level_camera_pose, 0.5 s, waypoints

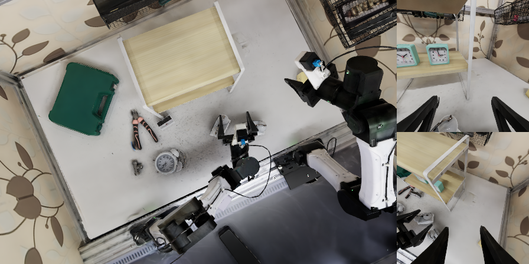R 265 754 198, -55 65 53, 66 -6 75, 49. L 125 948 101, -12 9 99, 99 0 12, 86. Camera 1104, 0 100 5, 100 0 0
R566689300445565553566494575049 L531737275488509599599500512086

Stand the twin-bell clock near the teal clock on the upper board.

R566688299445565553566494575049 L553749256506525597600492496092
